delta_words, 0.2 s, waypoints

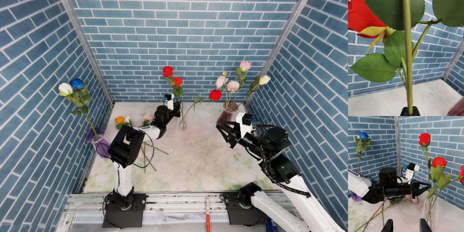R 206 478 362, -75 0 66, 66 0 75, 28. L 40 626 644, 54 -2 84, 80 -30 -52, 4. Camera 876, 1 76 65, 100 -1 0

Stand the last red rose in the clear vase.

R up 1 near 1 tipaway 0 close 1 L left 1 away 1 tipaway 1 close 4
